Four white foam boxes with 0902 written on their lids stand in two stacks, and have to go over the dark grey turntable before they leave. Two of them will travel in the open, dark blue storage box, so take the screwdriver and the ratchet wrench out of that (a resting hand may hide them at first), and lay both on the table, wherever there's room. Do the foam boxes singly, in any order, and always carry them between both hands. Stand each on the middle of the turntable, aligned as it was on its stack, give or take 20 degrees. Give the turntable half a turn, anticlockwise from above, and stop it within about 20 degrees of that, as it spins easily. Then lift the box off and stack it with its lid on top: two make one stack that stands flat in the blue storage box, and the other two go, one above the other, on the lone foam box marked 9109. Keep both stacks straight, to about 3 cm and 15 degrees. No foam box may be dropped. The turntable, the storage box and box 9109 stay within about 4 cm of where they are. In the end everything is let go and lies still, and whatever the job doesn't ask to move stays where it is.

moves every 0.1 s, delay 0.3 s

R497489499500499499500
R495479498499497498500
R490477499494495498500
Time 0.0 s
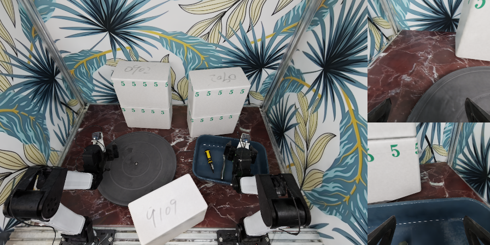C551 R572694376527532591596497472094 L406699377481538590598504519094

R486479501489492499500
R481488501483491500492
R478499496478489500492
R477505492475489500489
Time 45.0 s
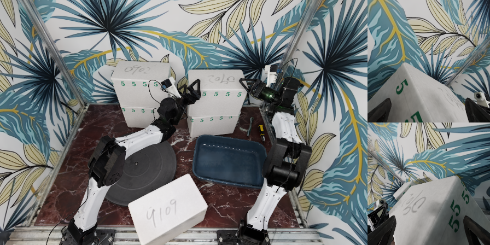C551 R567633418427502569554564555094 L510632415540471587555432452095

R501502501 L498502501
R501501501
R501502501
R501502501
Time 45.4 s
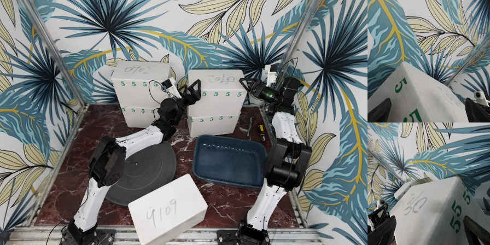C551 R567632418427502569554564555094 L511633414540471587555432452095

R501502501
R501503501
R500503501
R500502501
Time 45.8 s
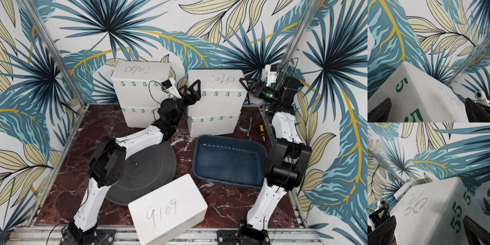C551 R567632418427501569553564555094 L511633414540472587555432452095

R500503501
R501503501
R493509499495498501500 L510509497498504503500
R486516498491495503500 L519517493496508506500
R485515497492494503500 L521517492497509505500
R485511496494494502500 L521514491497509505500
R485508495496494501500 L521510489498509503500
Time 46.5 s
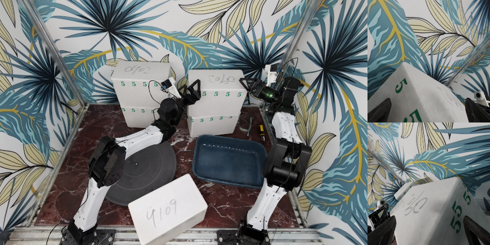C551 R567633418427502568553565555094 L511633414541472587555432452095

R482507494496492501500 L525511487498511503500
R477502491498490501500 L530506482500513503500
R471497487500487501500 L535502476501515503500
R467487483503486499500 L535488470504516501500
R463478479507485498500 L535475464507517499500
R462471476509485498500 L531462459509516498500
R461464473510486498500 L527451455510515497500
R460459470509486499500 L526448453509514497500
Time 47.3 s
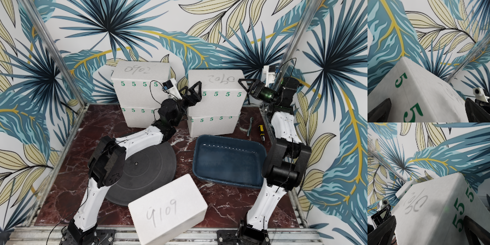C551 R565633417426503567551567554094 L512634414543474586555432452095

R459456468509486499500 L525447453509513497500
R456454465508486500500 L524449453507511498500
R455454463507486500500 L524455453505510500500
R452454459505484501500 L522460451503509501500
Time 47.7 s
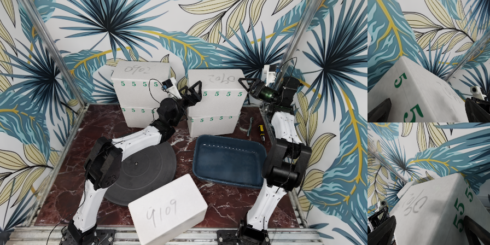C551 R565631416426502567551567554094 L512630410544475586556432452095

R450454455504483501500 L522464449501508502500
R453462460504484500500 L524473456502509502500
R451463455504482500500 L523476455501509502500
R449464451504481500500 L522480453500509503500
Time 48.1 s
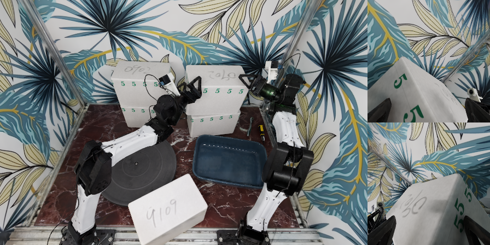C551 R562624412425500566548568555094 L509620404541475588557432454095

R452470455504482499500 L525488459500510503500
R449467450506481498500 L522486456499510502500
R453470455507481497500 L525489464501511501500
R449470450507480496500 L522491460499511502500
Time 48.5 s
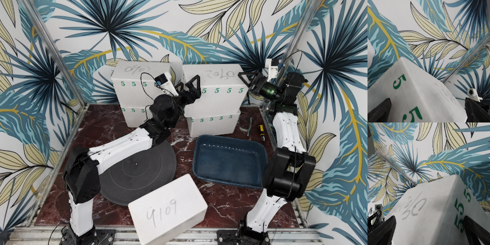C551 R559619407424499565546570555094 L507614395537478590561432459095

R446471446506480496500 L518491455499511502500
R449475450506481496500 L520494461499512502500
R447474447507481496500 L516491458499511500500
R445477446507481496500 L513492458499512500500
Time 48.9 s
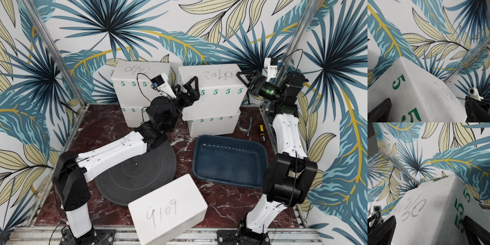C551 R555615403423499564544571555094 L504611388534482592563431463095

R450481452506481496500 L517498464500512501500
R449481450506482496500 L514498463499513500500
R447483447506482496500 L511499463499514500500
R442486442506481496500 L506504459498515501500
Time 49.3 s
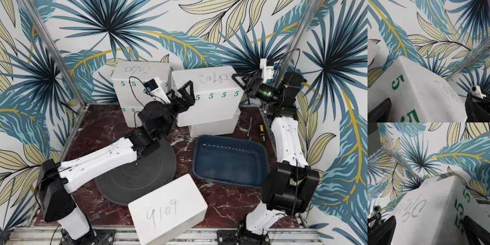C551 R549613396421500561543571556094 L499609379531486594565431468095

R449484449506482497500 L512500467500515500500
R449485449506481497500 L511499468500516499500
R448488449506481496500 L511502468500518500500
R443491445505480496500 L503508466498518501500
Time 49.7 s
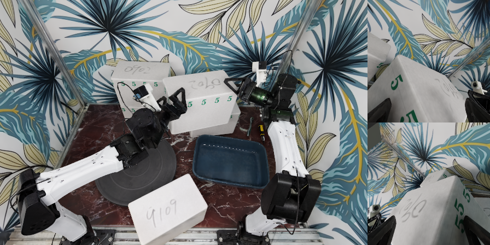C551 R541613389418503558542571556094 L491610371531490595567432471095

R440490443506480495500 L498506466498518501500
R451487450507481497500 L509500474500518499500
R452485451508481496500 L509500476501518499500
R451486453507481496500 L508503476500519500500
